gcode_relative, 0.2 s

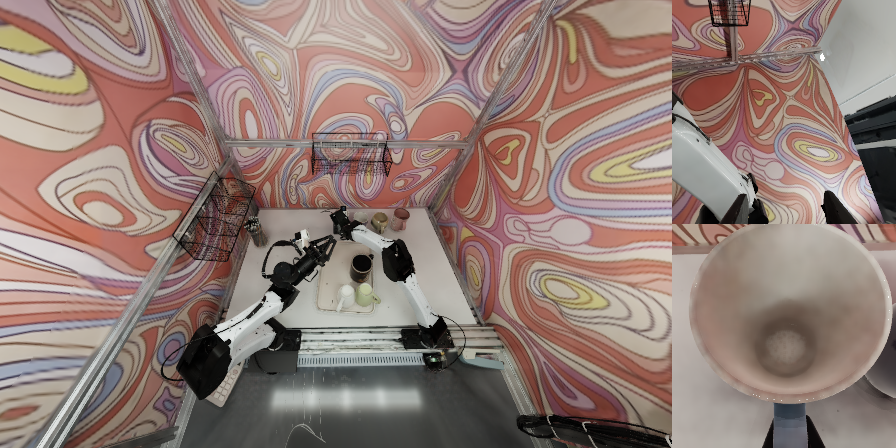R 540 25 78, 71 2 -70, 1 -100 -2, 12. L 252 80 359, 59 -72 36, -26 24 93, 47. Camera -121 71 903, 63 -1 -77, -1 -100 1

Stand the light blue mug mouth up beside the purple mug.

T1 G91 G1 X-0.3 Y0.0 Z-0.1 A-0.1 B0.1 C0.1 S0.0
T2 G91 G1 X0.0 Y0.0 Z0.0 A0.0 B0.0 C0.0 S46.3
